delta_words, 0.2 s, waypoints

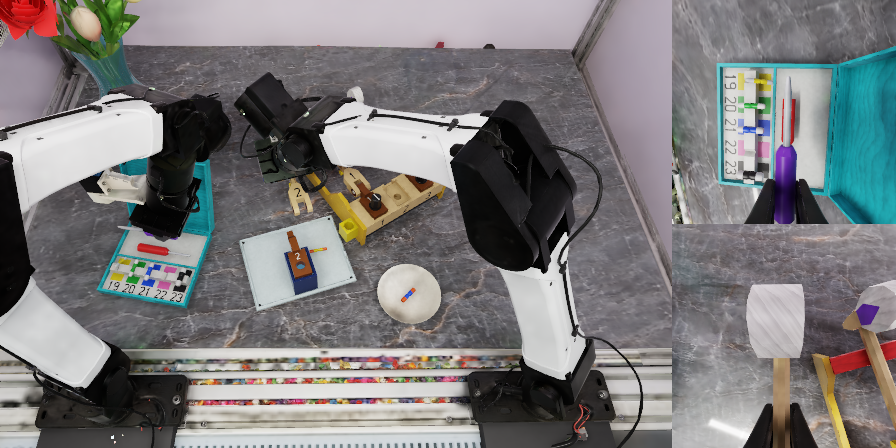R -78 621 493, -21 83 52, 95 4 32, 9. L -259 622 356, -34 94 -4, 16 10 98, 13. Camera 709, 1 86 51, 100 -1 0

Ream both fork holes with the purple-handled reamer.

R right 0 close 9 L left 2 up 15 away 9 tipaway 4 cw 1 tipleft 1 close 13
